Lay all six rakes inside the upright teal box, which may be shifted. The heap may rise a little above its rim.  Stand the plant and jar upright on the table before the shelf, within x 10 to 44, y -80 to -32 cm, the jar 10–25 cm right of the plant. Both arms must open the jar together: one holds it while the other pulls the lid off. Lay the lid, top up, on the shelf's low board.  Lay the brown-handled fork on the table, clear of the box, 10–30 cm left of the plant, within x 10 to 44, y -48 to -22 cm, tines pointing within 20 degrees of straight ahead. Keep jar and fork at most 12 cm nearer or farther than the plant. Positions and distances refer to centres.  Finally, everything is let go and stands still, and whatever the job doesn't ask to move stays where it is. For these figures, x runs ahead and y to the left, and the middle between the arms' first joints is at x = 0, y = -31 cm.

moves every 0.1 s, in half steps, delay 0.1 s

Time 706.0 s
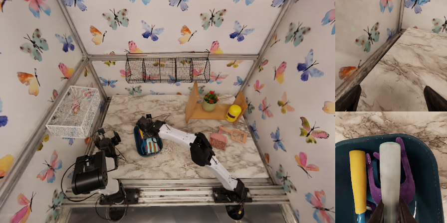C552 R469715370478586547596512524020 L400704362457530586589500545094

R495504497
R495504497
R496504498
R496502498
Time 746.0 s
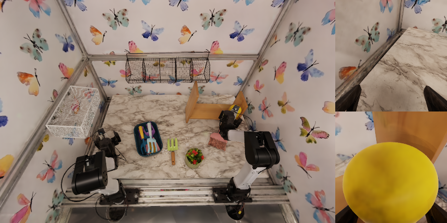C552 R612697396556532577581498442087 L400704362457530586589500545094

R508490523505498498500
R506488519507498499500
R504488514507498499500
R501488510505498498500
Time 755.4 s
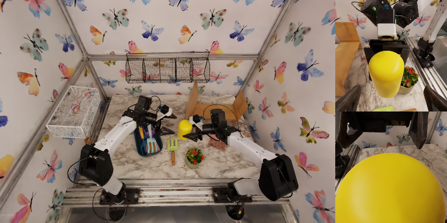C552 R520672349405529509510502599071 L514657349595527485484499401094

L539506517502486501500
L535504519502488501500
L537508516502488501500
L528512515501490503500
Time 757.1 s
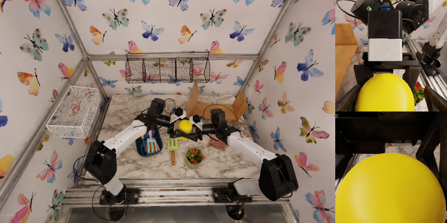C552 R520672349405529509510502599071 L527659348595528487486499401094

L502498513502492501500
L501498510
L502498505
hold
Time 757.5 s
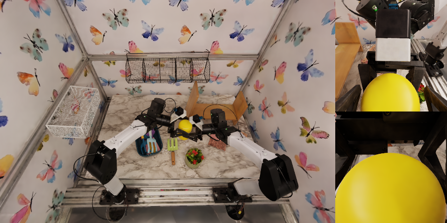C552 R520672349405529509510502599071 L527659350595528490490500401094

hold
hold
hold
L499500497500502500460
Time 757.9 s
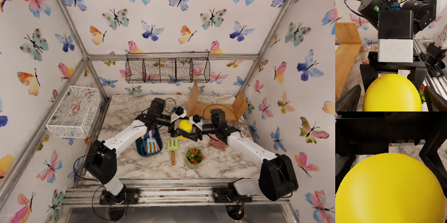C552 R520672349405529509510502599071 L527659350595528491490500400094

L499500497500502500460
L498500499500502500460
L498500495500502500460
L498500495500502500460
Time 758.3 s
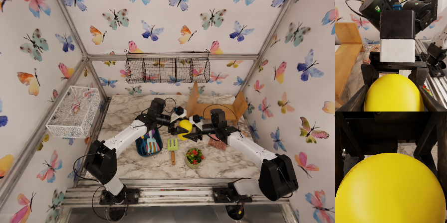C552 R520672349405529509510502600071 L527659351596528491491500400072

L498500495498502499460
R500502500 L497494496501502498490
R500504500496500500490 L497490496504502500490
R500506500493500501490 L496486495507502499490
R500508500491500500490 L495482497510502499490
R500510500488500500490 L495478497511502497490
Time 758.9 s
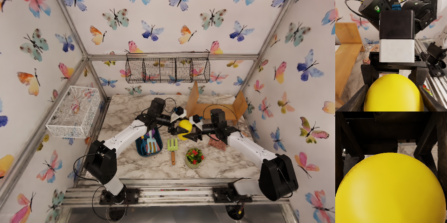C552 R520672349405529509510502600071 L527659350595529491491501400072

R501510498486500501490 L495474497513502498490
R501512498484500500490 L492470498515502497490
R501514498481500501490 L492466498517500498490
R501516498482500499490 L492470498515500497490
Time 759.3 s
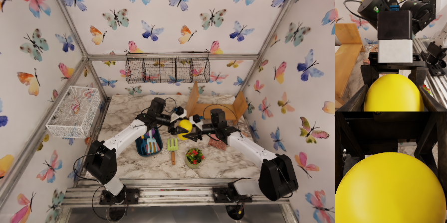C552 R519671349404528508509503600071 L527658350595529491490502401072

R502518501482500499490 L495470497515500497490
R502518501482500499490 L494470499515500494490
R502518501482500499490 L494470499515500494490
R502518501482500499490 L494470499515500494490
R502518501482500499490 L495472497515500494490
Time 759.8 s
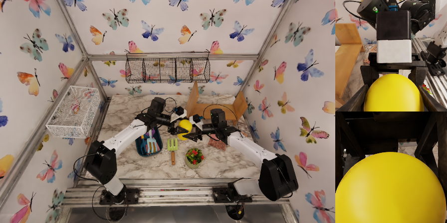C552 R519671349404527507509503600071 L527658350595530491490503401072

R502518501485502499490 L495472497514500496490
R504518500486502497490 L496472495512502495490
R504518500489504496490 L497476496510502494490
R505518503491504495490 L499480497506502497490
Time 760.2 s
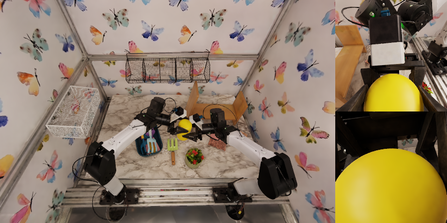C552 R519672349404527505508509599071 L527656350595529492490508401072

R502504501 L502494501
R496494495511498501490 L504516505492500502490
R496494495511496501490 L504518505492500502490
R496494495511496501490 L504518505492500502490
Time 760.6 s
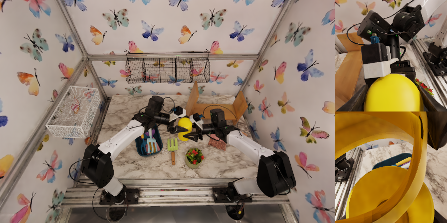C552 R521674350405529507511515598071 L526652349596527493489513401072

R496494495509496500490 L504518505492500502490
R496492495509496500490 L503516506492500502490
R496492495506498501490 L503512504495498502490
R499492497 L501506503
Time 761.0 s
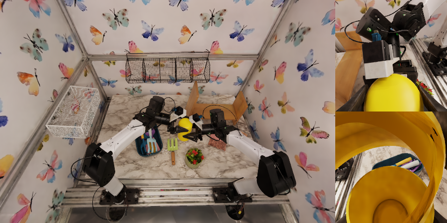C552 R520674349405529506510513599071 L527654349596528492489510401072

R501492498
R500492500
R500496500 L498504499
L498504499
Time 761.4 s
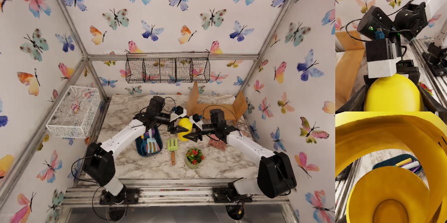C552 R520674349405529507510511599071 L527654350596527492489510401072

L498504499
L498504499
L498504499
R528498504 L498504499
R556494510
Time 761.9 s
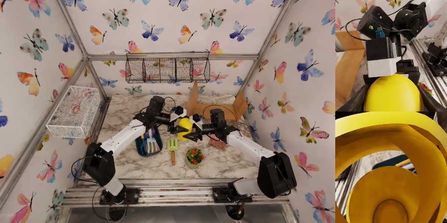C552 R520674349404529507510510599071 L527654349596528492489509401072

R581494506500502500490 L489502508499496502490
R591488500501504503490 L479500514500492500490
R587484486503502504490 L472498519500490500490
R558484481 L473496517500490500490
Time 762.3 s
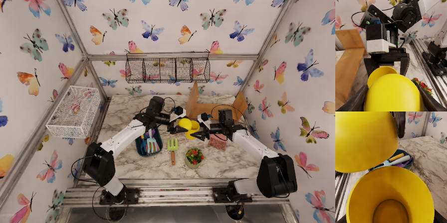C552 R533675352406530513516510598071 L526655350596528493490508401072

R556486472503502504490 L500498525500484500490
R561490463503508504490 L525506534498476499490
R576492457503516504490 L542516544496470498490
R556498460497512505490 L538516539498474499490
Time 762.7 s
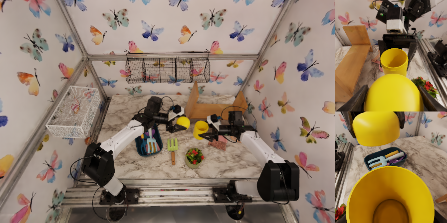C552 R544673351407530520523504597071 L525656354596528500498507400072

R552510455495512504490 L545524547496470500490
R554516452495516504490 L547530555496466500490
R568520446497522505490 L555534562494462499490
R547510455499516506490 L543528551496470500490
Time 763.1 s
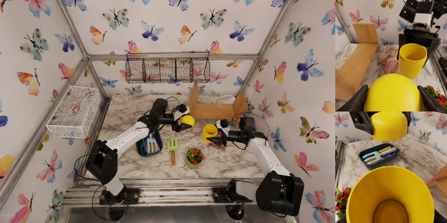C552 R556675346411531532534501594071 L532659359595529512511506401072

R534528459498510508490 L541526554496468498490
R526548460497508510490 L545520556499464497490
R534566459495512509490 L555522562500460496490
R523544470498508508490 L544512549500468496490
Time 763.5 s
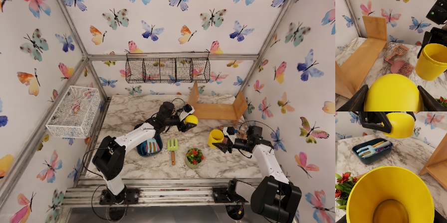C552 R564681341415532542544499590071 L538666364592531524525502403072

R507546479500502509490 L541506554503466495490
R498558487499498511490 L542500557506464494490
R495580488496498511490 L551502562507462492490
R498558495497500510490 L542504548506468494490
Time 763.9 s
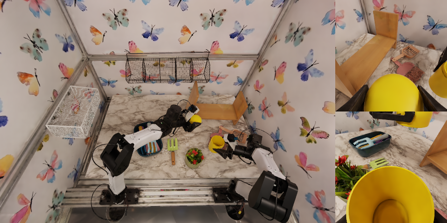C552 R566691337416532543546499589071 L545671370587532537539501408072

R500554500502500508490 L544514549503464495490
R501558503505500507490 L547516555506460494490
R500564500500500509490 L551512557506460494490
R500558500500502509490 L553524556506456494490
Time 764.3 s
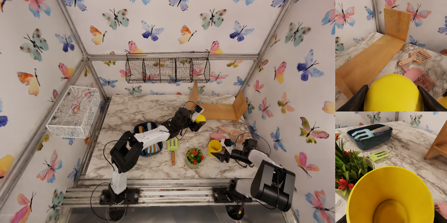C552 R565703336415532543545500589071 L552676375581532549551501414072

R503544504503502506490 L553530558505450496490
R503532504503502506490 L544522553506454494490
R501530503500502509490 L542526557505456496490
R500532500500502509490 L539530562505454496490
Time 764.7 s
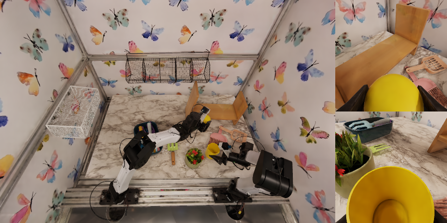C552 R566711337416532543545498589071 L561682380571532563566502425072

R499534497497502510490 L538526564505456496490
R497520496496502511490 L533542566503462499490
R498506499497502510490 L527552567501468503490
R499500497495502509490 L518544560501476503490
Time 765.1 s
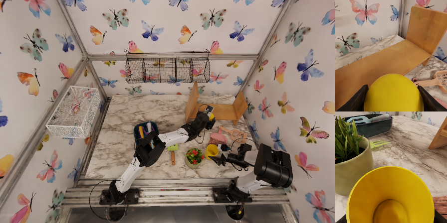C552 R566716337416531544545496589071 L569687390559528576579501438072

R497500494493502510490 L511548563498482504490
R496502491490502510490 L507546563498488504490
R496502491490502510490 L506538565498490504490
R496502491490502510490 L496546562497492505490
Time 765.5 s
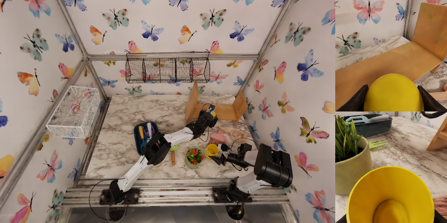C552 R566716338416531545545495589071 L573691396556527579581501442072

R498502492491500509490 L495550552497494505490
R497500494492500507490 L498548542497496505490
R497500496495500504490 L500544530497498505490
L499540522497498505490
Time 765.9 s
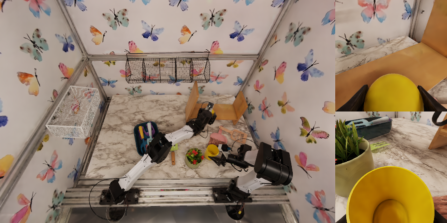C552 R565716337415529544546501589071 L573695403553527580583501445072

L498536517
L498534517
L495536518
L495536518
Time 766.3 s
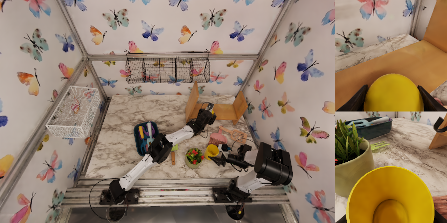C552 R565716336415529544546501589071 L574698405552528580583502445072

L495536518
L496528516
L498520512
L498514512
